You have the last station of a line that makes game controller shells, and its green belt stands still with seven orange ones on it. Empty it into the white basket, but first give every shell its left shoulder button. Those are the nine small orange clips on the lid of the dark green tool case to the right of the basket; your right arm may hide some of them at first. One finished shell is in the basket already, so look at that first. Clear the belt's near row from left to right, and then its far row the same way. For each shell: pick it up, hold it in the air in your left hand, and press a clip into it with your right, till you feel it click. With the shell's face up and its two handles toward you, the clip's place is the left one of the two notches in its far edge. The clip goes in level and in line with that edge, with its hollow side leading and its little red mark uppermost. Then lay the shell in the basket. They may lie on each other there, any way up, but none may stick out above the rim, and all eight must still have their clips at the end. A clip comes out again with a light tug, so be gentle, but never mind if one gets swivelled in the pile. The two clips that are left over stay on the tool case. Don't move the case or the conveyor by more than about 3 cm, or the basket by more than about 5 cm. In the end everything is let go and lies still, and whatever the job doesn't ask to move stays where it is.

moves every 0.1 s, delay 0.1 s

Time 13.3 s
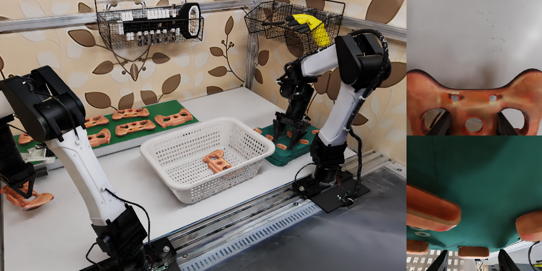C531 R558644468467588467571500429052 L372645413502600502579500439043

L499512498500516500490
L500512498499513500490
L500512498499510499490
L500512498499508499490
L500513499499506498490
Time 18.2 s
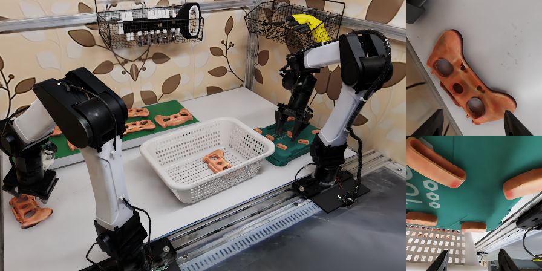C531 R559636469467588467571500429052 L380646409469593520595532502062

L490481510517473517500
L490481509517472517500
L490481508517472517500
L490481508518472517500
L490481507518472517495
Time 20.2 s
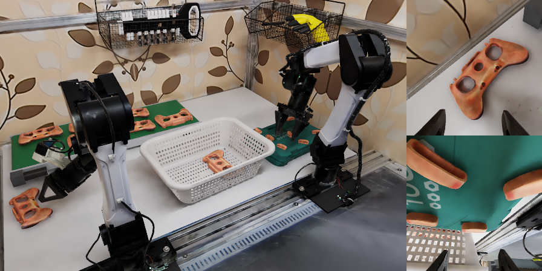C531 R559636469467588467571500429052 L390645411422560485505531595057

L503491494514471516500
L504492493514472516500
L504494492514472515500
L503495491513473515500
L501497491510478513500
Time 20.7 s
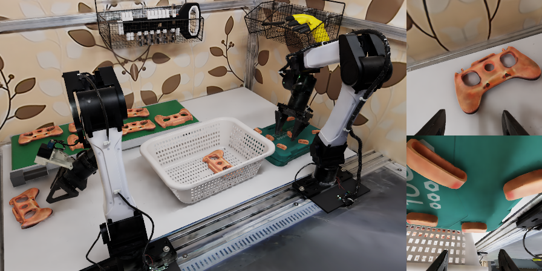C531 R559636469467588467571500429052 L392646411423555467470514594057

L499498492507484512500
L498499493505489510500
L497498495503492509500
L496496498502495507500
L496494500501498506500
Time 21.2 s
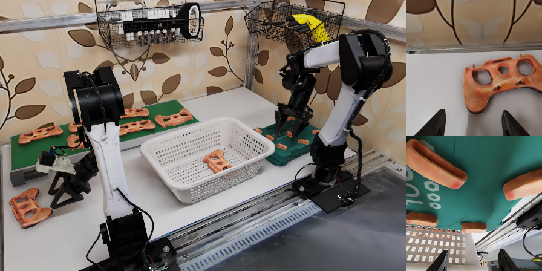C531 R559636469467588467571500429052 L392648409427553457452504587057

L496492501500500506500
L497492501499500505500
L497492501498501505500
L497493501498501505500
L497494500498501504500
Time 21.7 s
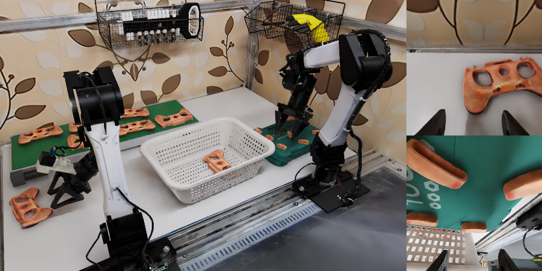C531 R559636469467588467571500429052 L392648409426552457450501587057

L497496500498500503500
L499498500
hold
hold
hold
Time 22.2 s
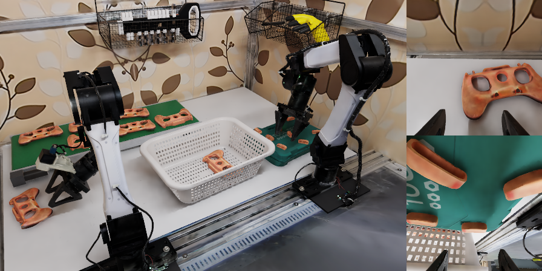C531 R559636469467588467571500429052 L391646409424548456450501587057

hold
R499507499 L498510499500501499500
R498513498 L495518498
R497517498500499500500 L494523497
R498516497 L495519497
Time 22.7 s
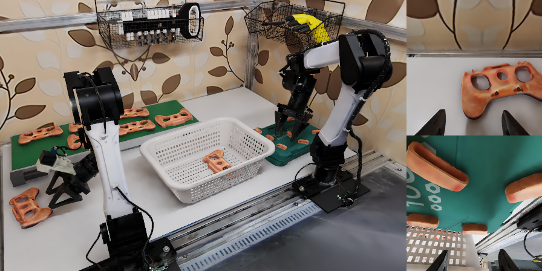C531 R559637469467588467571500429052 L391649409424548456451502587057

R498514498 L494515498502501500500
R498513498 L493513499
R498512497 L494513498
R498512497 L494513498
R498511497 L494512498
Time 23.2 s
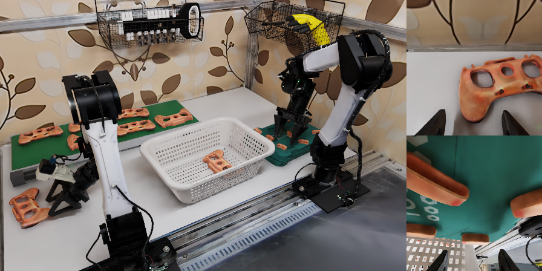C531 R558640469467589468571502430052 L390654408424549457451502587057

R498512496 L494512498
R498511495 L494512497
R499510495 L495509498
R499509496497501499500 L497506498
R499508496497501499500 L498504499
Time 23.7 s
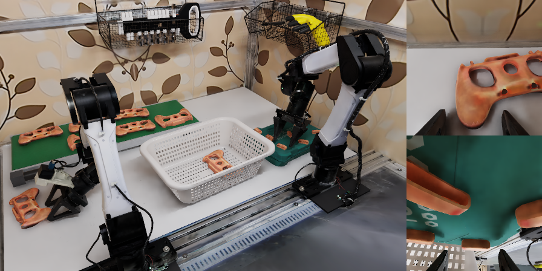C531 R558642469467589468572502430052 L388657407424549457451501587057

R499507496497501499500 L498503498
R499507496497501499500 L498503497
R499507496497501499500 L499503497
R499506496 L499502498
R500503498
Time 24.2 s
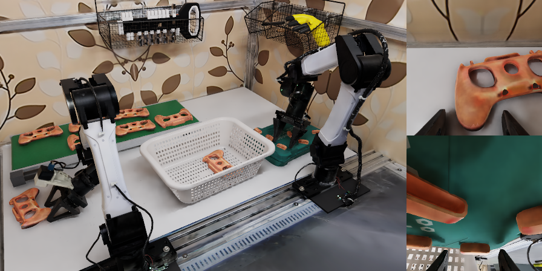C531 R558643469467588467571500430052 L388658407424549457452501587057

hold
hold
hold
hold
R500500500500500500460 L500501498500501500484
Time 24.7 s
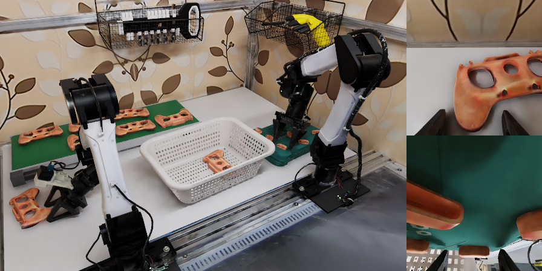C531 R558644468467588466571500430052 L388658407424549458452501588057

R500500500500500500460 L499503497500501500484
R500500500500500500467 L499502498500501500485
R500500500500500500471 L499502500500500499492
R500500500500500500471 L500502500501500498489
R500500500500500500471 L501502501501500498492
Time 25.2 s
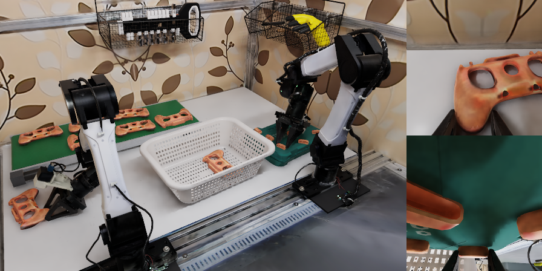C531 R558644468467588466571500430030 L387658406423547458452501588033

L501502501501500498488
L502502501501500498490
L502502501501500498472
L502502501501500498472
R500498500 L502487502501500498472
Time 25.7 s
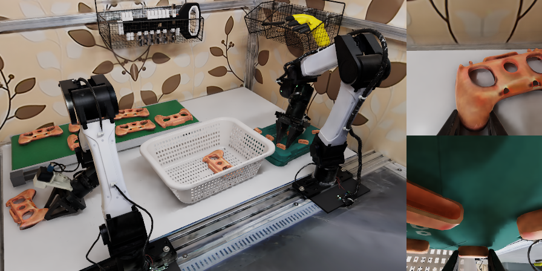C531 R558644468467588466571500430030 L387658406423547458452501588028

R500495500 L503472503
R500495500 L503470503
R500492500 L501459504501502497490
R500489500 L501455503500504495490
R500488500 L502460502499504495490
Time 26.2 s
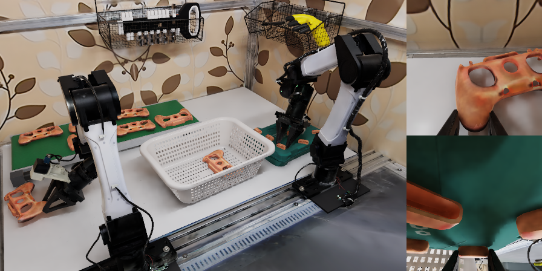C531 R558643468467588466571499430030 L388651407424550458453502588028

R499486502 L503457503497508491490
R498484502 L505458503495512486490
R496482503501500501490 L509455505494516482490
R494481503502500502490 L511452509494518481490
R492480503 L516456512494520480490
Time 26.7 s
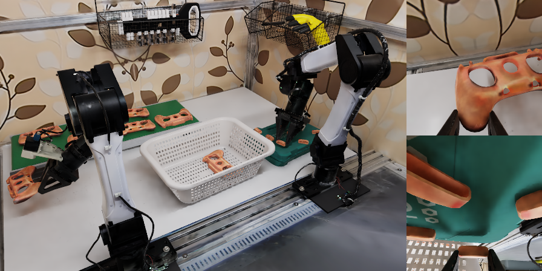C531 R557640469467588466571499430030 L389635409427559466465509593028

R491480504 L521461512493521480490
R490479506501500502490 L526466513493522481490
R489480506501501503490 L529467515494523481490
R488482506 L531468518495524482490
R487484505 L532469519496524483490
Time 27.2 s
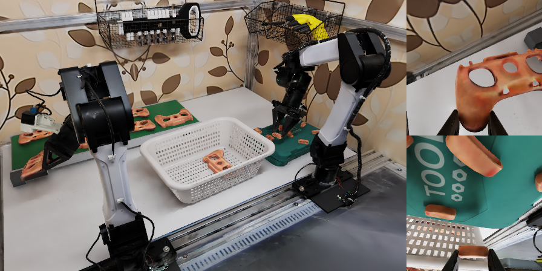C531 R554635472465588468571503430030 L395621414436574478492521597028

R487485507499500502490 L533471519497524485490
R487485507 L534472519498525485490
R487485508500501502490 L534473519499525486490
R486485507 L534473520501525487490
R485485508500501503490 L534475521501525488490
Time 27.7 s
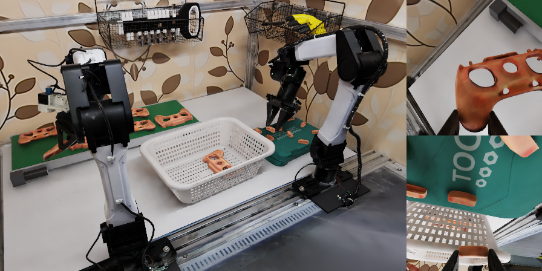C531 R549631475463587468571505430030 L406612422447585492525525594028

R485485508 L535476522502525488490
R486486509 L535478523503526489490
R485486508500501502490 L535480523503526489490
R485486508501501502490 L535483524503527490490
R485486508501501503490 L534482525503527490490
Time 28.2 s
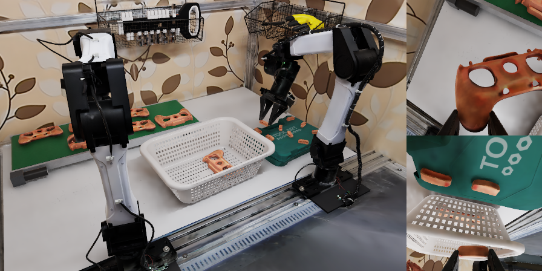C531 R543627478461586469571507429030 L418606430460591506556519581028

R485486509501501503490 L534484527504527491490
R485486510 L534486528504527491490
R485486510501500503490 L535487527505527492490
R484486510 L535486528505528492490
R485486509 L535485528507528493490
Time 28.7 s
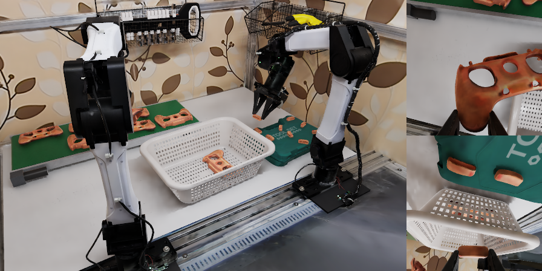C531 R538623482458586470570509429030 L430602438475595518581510558028

R485486508500501502490 L535484529507528493490
R485486508500501503490 L536485529508528493490
R485486508500501503490 L536484531510528493490
R485486509 L536485530510528494490
R484486509501500503490 L536484532512528494490
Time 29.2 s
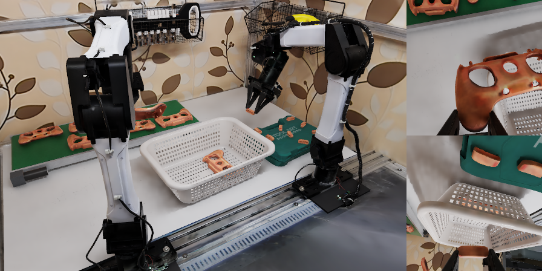C531 R533620486456585471569511429030 L441599446490596526596502529028

R485486508 L536483534514528494490
R485486508 L536483535515528494490
R484486508501501503490 L537482535515529495490
R484487509 L538481536516529495490
R484487508 L538482536517529495490
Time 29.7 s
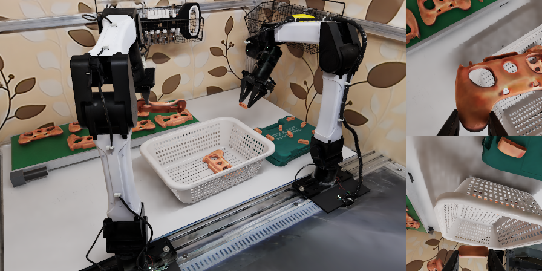C531 R527616489454584471569514429030 L452598454506594533600495497028

R483487509501500503490 L538482535518528494490
R483487508501500503490 L538483535518528494490
R484488507501500503490 L539482535519528495490
R483488508501500503490 L540483536520529495490
R482488507501500503490 L540483535521529495490
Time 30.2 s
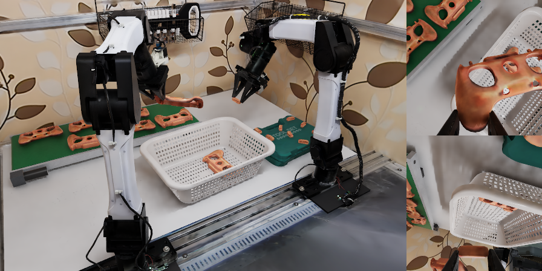C531 R521613492452583472568516429030 L463598462522590538593492465028

R481489507501501503490 L540485535521528494490
R481489506501501503490 L540486535522528494490
R481490506501501503490 L540489533522528494490
R479491506501500503490 L539493532522528494490
R479494504502500504490 L536501528522528494490
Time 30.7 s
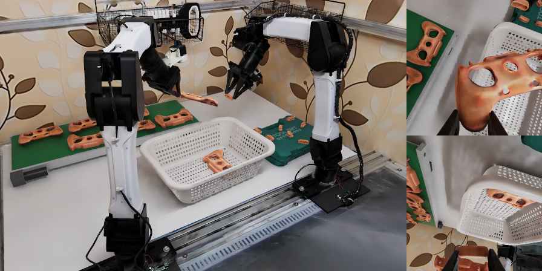C531 R515611494450582472568517428030 L474599471537582542578497437028

R479496502502500504490 L534508526522528494490
R485496502502501503490 L527503520518521494490
R487498501502501503490 L523500518519520494490
R489499501502501503490 L520498516519519494490
R489501500502500503490 L518500514519518494490
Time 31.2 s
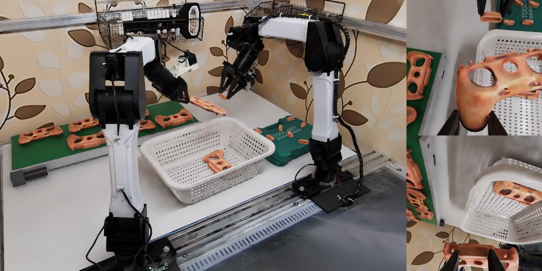C531 R510610494449581473567518428030 L480607476550576542560504420028

R491501500502500503490 L516496512516514495490
R492500500502500503490 L514494512514512495490
R493498500502500502490 L512492512513510495490
R494497500502500502490 L511495510511509495490
R494497500502500502490 L510499509510508495490
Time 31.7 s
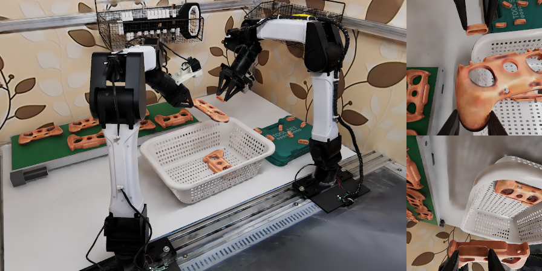C531 R509612493448581472567518428030 L483610477557571542549512413028

R494498500502500502490 L509499509509507495490
R494499500502500502490 L508498509509507495490
R495499499502499502490 L508495509509506495490
R496498500503499502490 L507493509508505495490
R496497501503500502490 L507491508507504495490
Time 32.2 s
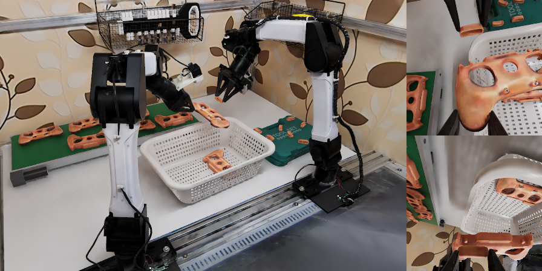C531 R507612492448581472567518428030 L484614478560569541544514411028

R497496501503500502490 L507490508506503495490
R497496501503500502490 L506490507506503495490
R498495501503499502490 L506490506506503495490
R498495501502499502490 L505492505505502496490
R499495501 L504494503503501497490
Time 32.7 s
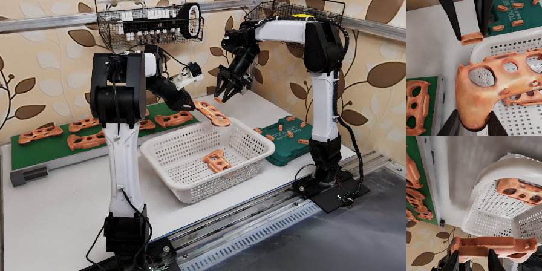C531 R507613492448581472567518428030 L485613479562566542543517411028

R499495501 L502496502
R499495501 L501498501
R500495501
R500496500
R500496501
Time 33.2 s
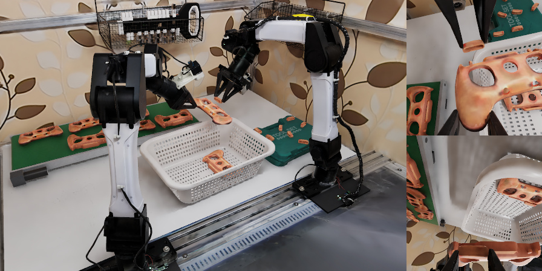C531 R507613492448581473567519428030 L486612480564563543542518411028

R499497501
hold
hold
hold
hold
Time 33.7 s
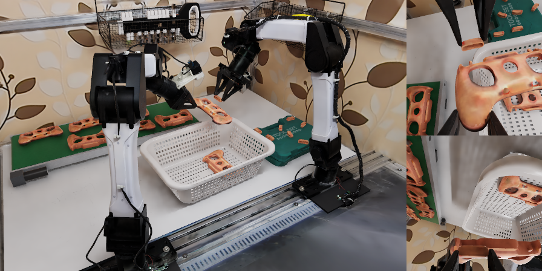C531 R507612492447581474567520428030 L486612480564563543542518411028

hold
R497502499500499500490
R495503499501498500490
R492504498501497500490
R490505498501496500490
R489506499501496500490
R491508500
R494511501
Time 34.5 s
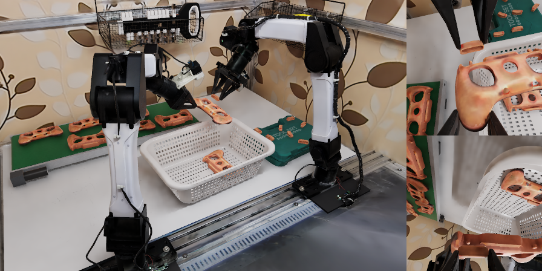C531 R504610491446580474569524432030 L486612480564563543542518411028

R496511502
R497510502
R497510502
R498510502
R498509501
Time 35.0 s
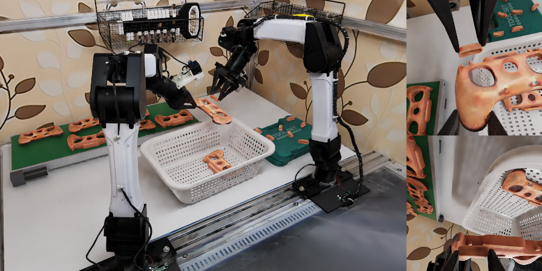C531 R503611491447580473570523432030 L486612480564563543542517411028

R499505500
R500503500 L500498501
R501502500 L500498501
R501502500 L501498501
L500498501
L500498501
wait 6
R500502498500501499490
R499502497501501498490
R498501496
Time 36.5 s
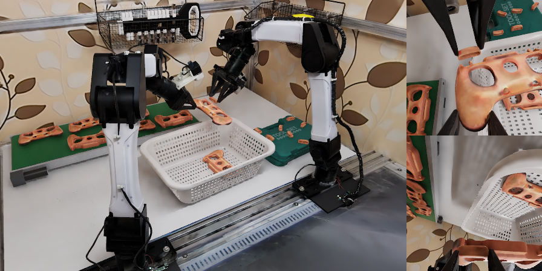C531 R503613491448581472570522432030 L486612480564564543543517411028

R497498496
R494496494499501501490 L502498502
R492493492498501502490 L503497503502501500490
R487489484495499506490 L507494505504502499490
R481484477493496509490 L512491508507503498490
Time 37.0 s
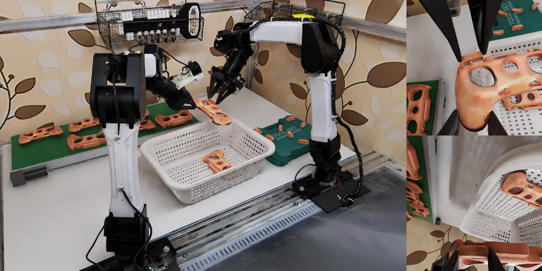C531 R501613490449581473571522433030 L486612480564564543543517411028

R477478469490493513490 L515489511509504497490
R473472462488491516490 L519486514511505497490
R470466454485489519490 L523483516513506496490
R467460448482487522490 L528480519515507495490
R469461450482488521490 L527481518515507495490
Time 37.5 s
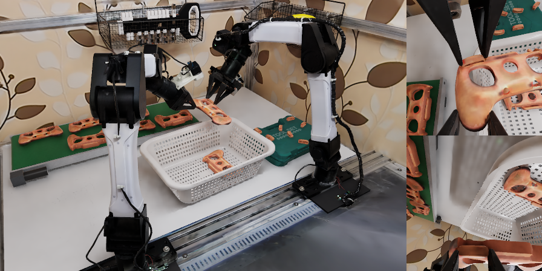C531 R500613489448581472571523433030 L485612480564564543543517411028

R469461450483488521490 L527480518515507495490
R470461450483488521490 L527481518515507495490
R470461450483487521490 L527481518515507495490
R475468459486490517490 L521484515512506496490
R480475468489493514490 L517487513510505497490
R480475468489493514490 L517487513510505497490
R484480474491494511490 L513489510508504498490
R488484480493496508490 L511491508506503498490
R490487484494497507490 L508492507505503498490
R491487484494497506490 L508493507505502498490
R493489487495498505490 L507494505504502499490
R495491490496499504490 L505495504503502499490
R496493492497500503490 L504496504503501499490
R498494494498500502490 L503496503
R499496496498501501490 L502497502502501500490
R501497498499501500490 L501498501501501500490
R502498499500502499490 L500498500
R502498499
R502498499 L502498500
R502498499 L502498500
R502498499 L503498500
R502498499 L502498500
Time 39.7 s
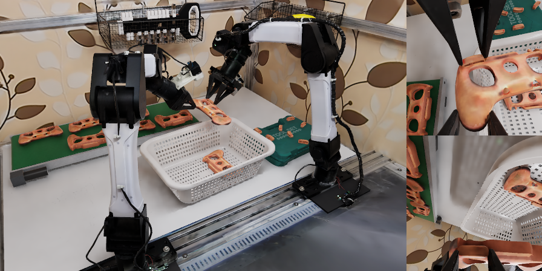C531 R500613489448581472571522433030 L485612480564564543543518411028

R502498499 L502498500
R502497499 L501498500
R501497499 L501498501
R501497500 L501498501
R501497500 L501498501
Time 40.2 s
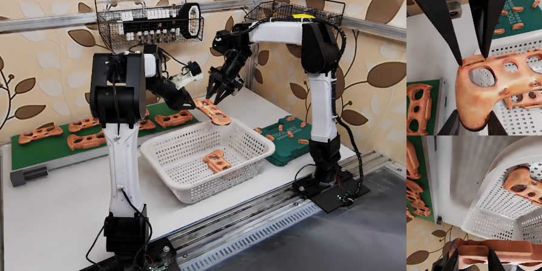C531 R500613489448581473570522432030 L485612480564564543542518411028

R501498500
hold
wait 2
R500499500500500500529
R500499500500500500529
R500499500500500500525
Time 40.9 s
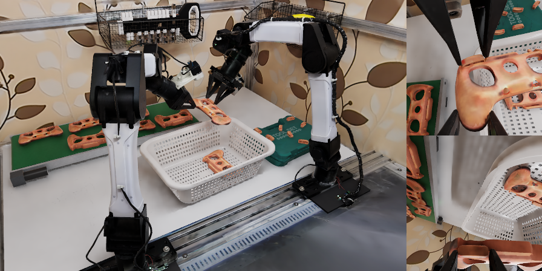C531 R500613489448581474570523432044 L485612480564564543542518411028

hold
L500503499
L499503499
R511497506500501499500 L499503499
R523496513500502498500 L499503499
R535501512500504496500 L496505492497499501490
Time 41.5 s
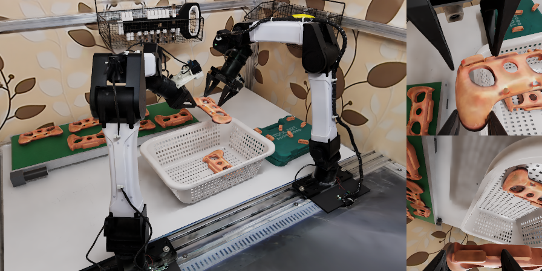C531 R501613489449582473570521431057 L486611480564563544542519411028

R543505509501506495500 L492508486495499503490
R545509500501505494500 L489510479493499503490
R544516494500505492500 L488517471489498506490
R542520493500505492500 L487520465487497508490
R542523493500505492500 L487519462486497510490
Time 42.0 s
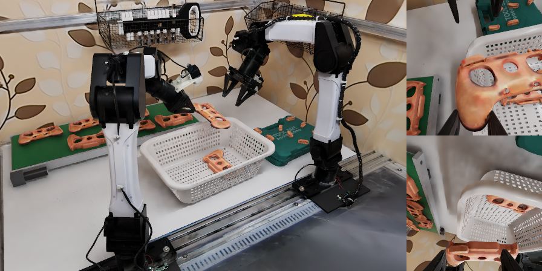C531 R518615491452585478564516424057 L485615477563567539541513410028

R529517496501503494500 L489512470490498509490
R528516498501503495494 L489514470489498510490
R531518497501503495494 L489519467487498511490
R538523493499504493500 L488523462485498512490
R529516497500503495500 L490517468488498510490
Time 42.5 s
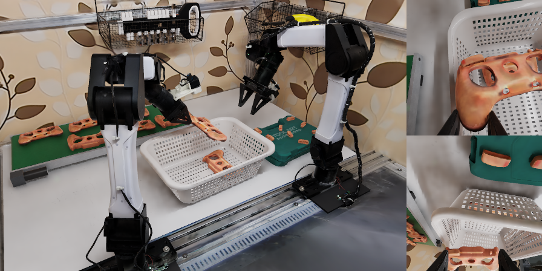C531 R531622488458588479559509420052 L481622468557577530543504410028

R528515496500502495500 L491518468488498510490
R531518494500503494500 L491521468487498511490
R538523491498504493500 L491525465485498512490
R529517494499503495500 L492519471488499510490
R523518496499501496500 L492521475487498510490
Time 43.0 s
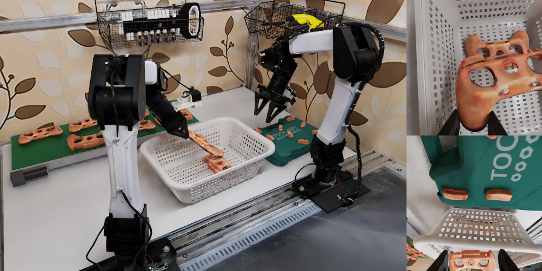C531 R544628485462591481553504415052 L480630460549585519543496410028

R518520496499500496500 L492524478487498510490
R517523494499500496500 L492528479486498510490
R515521497499500497500 L493530479485498509490
R512515499 L492527480487498508490
R507509501 L493523482489498507490
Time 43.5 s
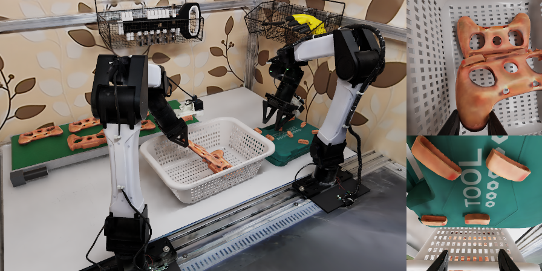C531 R550634483466592479551499414052 L479635457543590512544491411028

R504506501 L494519484490498506490
R502505500 L495519485491498506490
R503504499 L495519486491499506490
R503504499 L495519486491499506490
R503504499 L495519487492499505490
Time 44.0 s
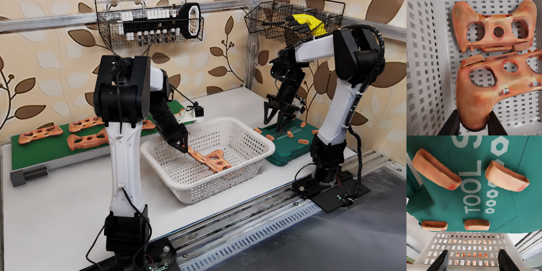C531 R551635483466592480551500414052 L478640456540592508545488412028

R502504499 L495515487493499505490
R501503499 L495511488494499504490
L496509488495499504490
L496509489495499504490
L496509488495499504490
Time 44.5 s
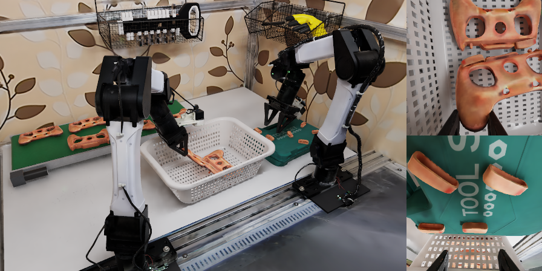C531 R551636483466592479552500414052 L478642455539592506546486412028

L496509489495499504490
L496507490495499503490
L497504493496500502490
L498502495
L499502496
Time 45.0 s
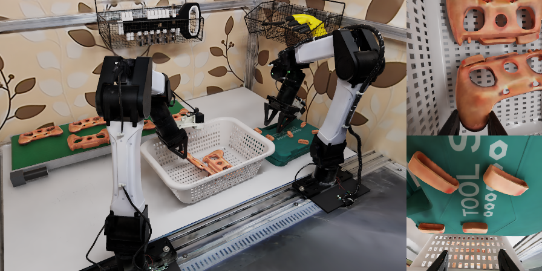C531 R551636483466592480552500414052 L477644454536593504547485413028

L500500498
hold
hold
hold
hold
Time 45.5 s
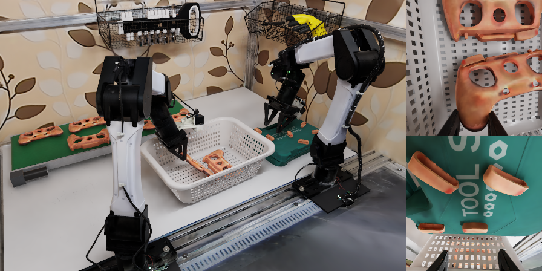C531 R551636483466592480552500414052 L477644452535594501547484413028

L500499502
L500499502
L500498502
L500498502
L501498502
L500498502501500500517
L500499501501500500517
L500499501501500500516
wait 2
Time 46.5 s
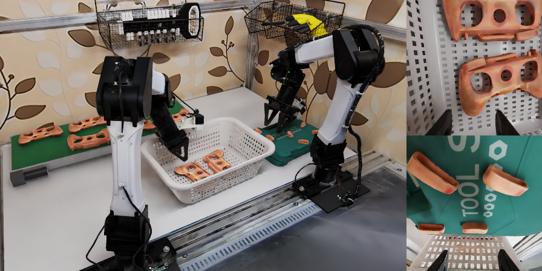C531 R551636483466592479552500414052 L477644453535594502547484413044

hold
R500509499500501499500 L500485501501497500500
R500518499 L499471500501493501500
R499520499 L495457501501487501500
R498517502 L492448501501483502500
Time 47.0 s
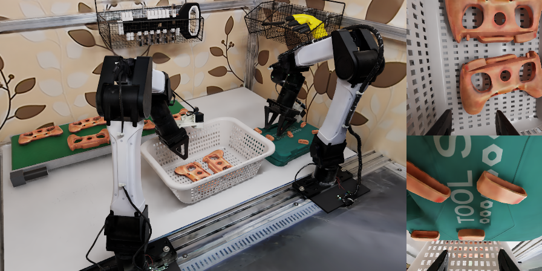C531 R552640482467592478551498414052 L477642453535594502549484414044

R497512505 L490449499501482503500
R497507505 L480456500500480503500
R497503504 L470464500498478503500
R498500503 L465471502498479503500
R498500502 L459476505498478504505
